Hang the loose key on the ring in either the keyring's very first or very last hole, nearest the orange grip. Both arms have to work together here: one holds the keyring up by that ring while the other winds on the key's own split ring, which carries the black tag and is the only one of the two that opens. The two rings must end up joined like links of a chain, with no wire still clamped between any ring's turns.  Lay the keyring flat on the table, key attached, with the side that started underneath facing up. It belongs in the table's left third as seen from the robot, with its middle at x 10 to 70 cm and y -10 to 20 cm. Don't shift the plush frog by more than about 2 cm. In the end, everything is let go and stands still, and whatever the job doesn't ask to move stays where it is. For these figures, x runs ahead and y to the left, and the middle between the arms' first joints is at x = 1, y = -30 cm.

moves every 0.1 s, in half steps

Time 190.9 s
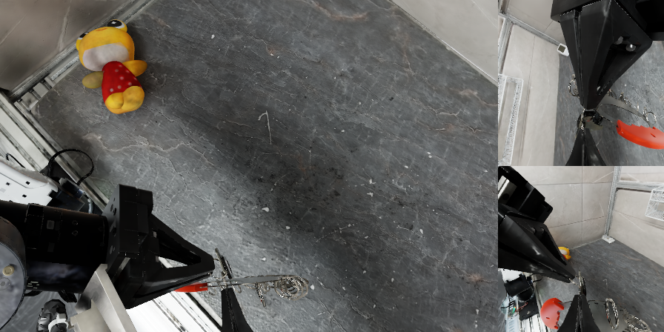C574 R490595248475518595597501526001 L485593253583555491448569450002

R504518499 L511476503496498493500
R504518499 L511474503496498493500
R503516497 L510474501496496490500
R503516497 L510474501496496490500
R503516497 L510474501496496490500
R503516497 L510474501496496490500
R503516497 L510474501496496490500
R503516497 L510474501496496490500
R503516497 L510474501496496490500
R503516497 L510474501496496490500
R503516497499500499500 L506478500494500486500
R503516497499498499500 L500482497494502480500
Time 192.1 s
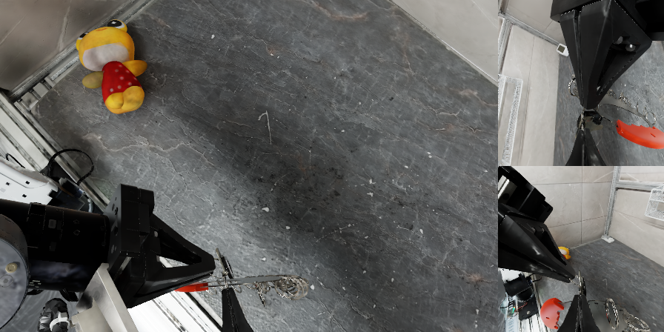C574 R490595248475518595597501525001 L486593253583556491448569450002

R504516499 L496484496493504476500
R503512497500494500500 L490482493493508473500
R504508499500492500500 L487480490493510470500
R507506499500492500500 L486480489493510468500
R510502499 L491476489493510473500
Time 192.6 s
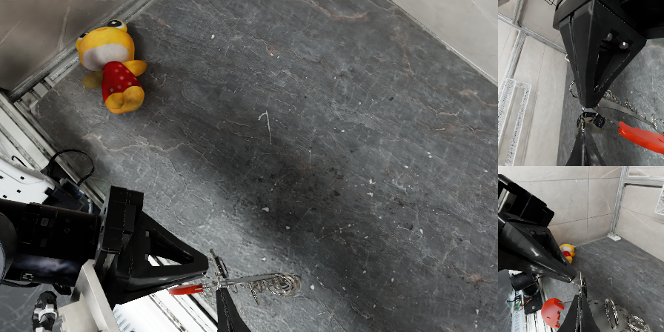C574 R489597248469520593595502531001 L484596253589543487456575450002

R514502497503498497500 L493474487491510472500
R518500498503500497500 L494474486491510469500
R518500498503498497500 L493474484491512463500
R518500498503498497500 L491472483491512460500
R521498498506498497500 L491468483491512460500
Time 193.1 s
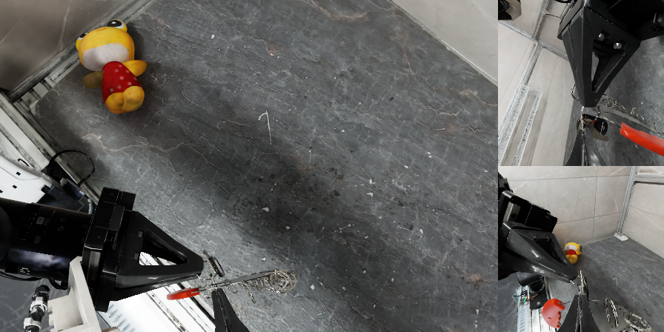C574 R488598248463521590593503537001 L482597253595528484467580450002

R523496500506498497500 L491466480490512459500
R524494501506502497500 L494462483491510469500
R524490501507506499500 L496458484491510475500
R527490501507510499500 L496458484491508483500
R525492503507510499500 L496458484490508484500
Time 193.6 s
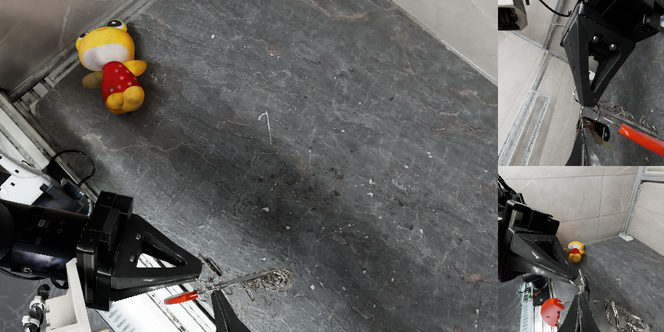C574 R488598247459521589591503541001 L482597252596519482474583451002

R525492503507510499500 L496460484490508487500
R525494503506510497500 L496462487490508487500
R524494504506510497500 L496462487490508487500
R524494504506510497500 L496462487490508487500
R524494504506510497500 L496462487490508487500
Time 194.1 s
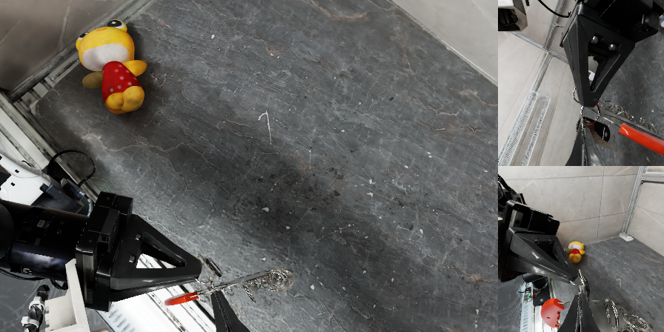C574 R488598247459521589591503541001 L482597252596519482474584451002

R524494504506510497500 L496462487489508489500
R524494504506510497500 L496462487487508487500
R524494504506510497500 L496462487487508487500
R524494504506510497500 L496462487489508489500
R524494504506510497500 L496462487490508487500
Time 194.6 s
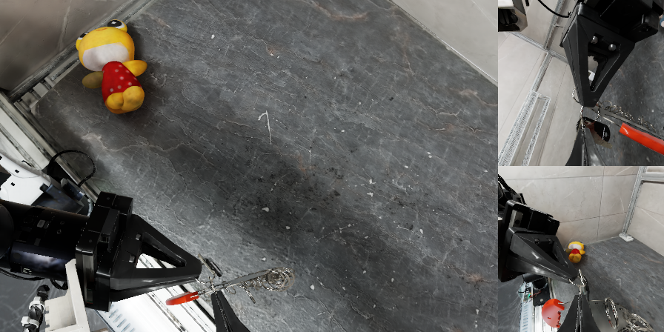C574 R488598247459521589591503541001 L482597252596519482474584452002

R524494504506510497500 L496462487490508487500
R524494504506510497500 L496462487487508487500
R524494504506510497500 L496462487487508487500
R524494504506510497500 L496462487487508487500
R524494504506510497500 L496462487489508489500
R524494504506510497500 L496462487489508489500
R524494504506510497500 L496462487489508489500
R524494504506510500500 L496462487489508489500
R524494504506510500500 L493466490489508486500
R524494504506510497500 L491470494489508486500
R524494504506510497500 L489474497489508483500
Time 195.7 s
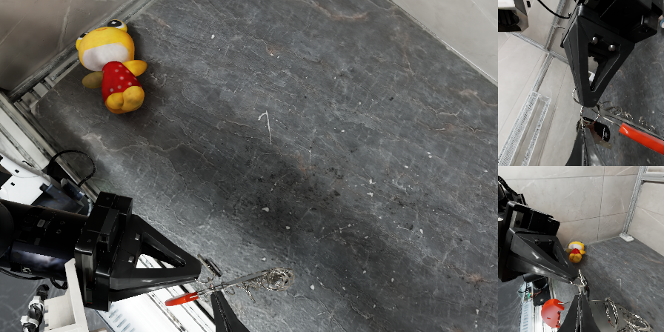C574 R488598247459521589591503542001 L482597252597517481475584451002

R524494504506510497500 L487478501490510482500
R527494504506510497500 L486480506490510479500
R528492506507512499500 L486480511490508479500
R531490505507512499500 L489476511493504482500
R534486505507514499500 L487474516493502482500
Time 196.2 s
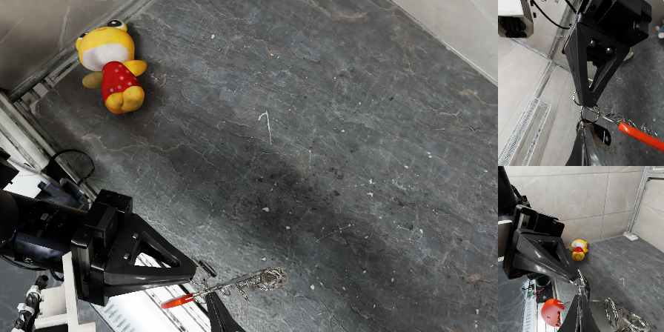C574 R486599247456522587590503544001 L480599252596510475478584450002

R535482507510514499500 L487470521493502479500
R535482507510514499500 L487470521491502480500
R537482505510516499500 L489468520494498483500
R538478504510516499500 L490464518494496486500
R540478503511516500500 L492464520493494487500
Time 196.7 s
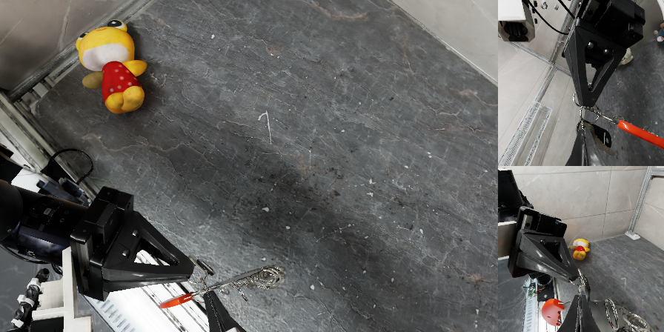C574 R486600247455523586589503546001 L480600252596507471479584451002

R540478503511516500500 L492464520493494487500
R538478504510518499500 L492464520493494487500
R538478504510518499500 L492464520493494487500
R541478504510518499500 L492464520493494487500
R541478504510518499500 L492464520493494487500
R538478504511518500500 L492464520493494487500
R538478504510518499500 L492464520491494489500
R540478503510518499500 L492464520491494489500
R540478503510518499500 L492464520491494489500
R538478504510518499500 L492464520493494487500
R500500500500500500500 L500500500500500500500
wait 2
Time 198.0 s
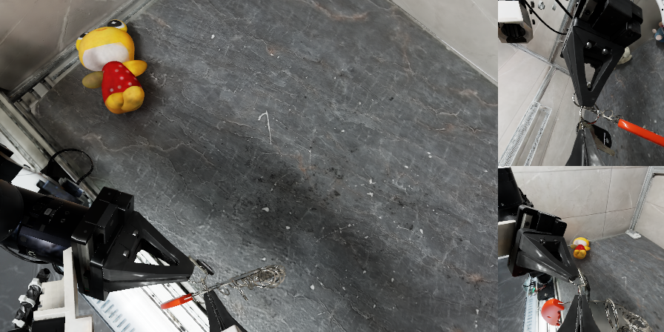C574 R486601247455524586589503546001 L479601252595508471478585452002

R503494500 L500494500
R503490500 L500490500
R503490500 L500490500
R503490500 L500490500
R503490500 L507490499
R503490500 L513490496497498497500
R503490500 L518488496500494497500
R503490500 L523484497500492494500
R503488500 L527478498501488493500
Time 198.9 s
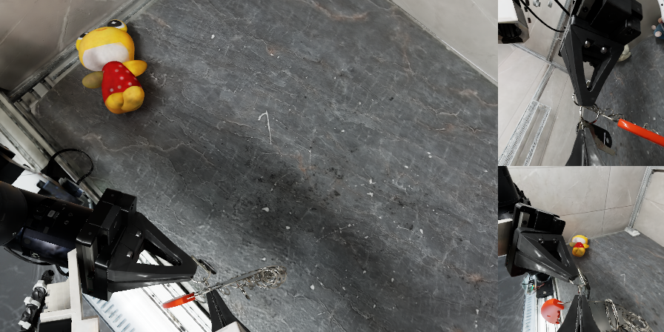C574 R487602247456526586590503544001 L480602253596510473478585453002

R500484500506500503500 L528472500500484492500
R494480497507496504500 L524470498499488490500
R489478497509494506500 L520462500497486489500
R486480497509492506500 L518458498499484487500
R483482497507492504500 L516452501501478487500
